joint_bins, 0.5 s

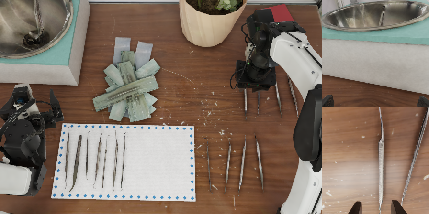R joints 6 120 96 -63 0 13, 400 -263 56, -1 0 -100, -11 -99 0, 34. L joints -5 92 10 70 -18 2, 354 327 96, 95 22 -21, 20 -97 -10, 92. Camera -2 -1 850, 40 -1 -92, -1 -100 1

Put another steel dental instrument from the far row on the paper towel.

126 134 119 143 128 126 97 128 128 128 128 128 128 255
